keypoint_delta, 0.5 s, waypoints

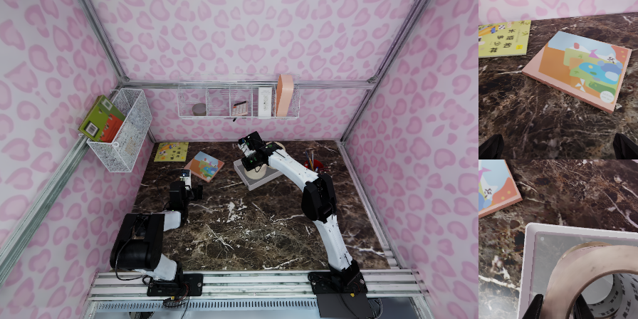R 37 776 599, -29 86 43, 83 0 56, 25. L -236 805 501, 0 46 89, 100 6 -3, 92. Camera 879, 0 78 63, 100 1 0

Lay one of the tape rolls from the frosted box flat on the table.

R501468498505500502497501497
